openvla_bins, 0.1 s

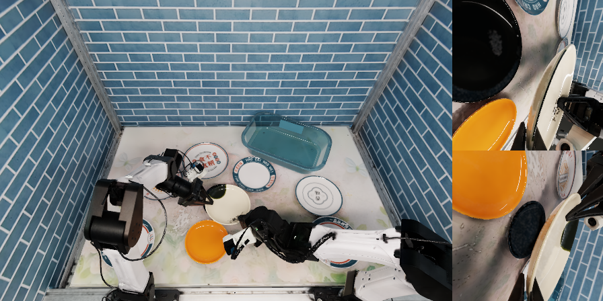R 51 222 807, -51 -7 86, -39 -87 -29, 4. L -58 175 849, 80 49 36, 58 -46 -67, 5. Camera 878, 0 -64 -77

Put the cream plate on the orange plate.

130 130 128 127 129 126 121 128 127 128 129 128 128 0
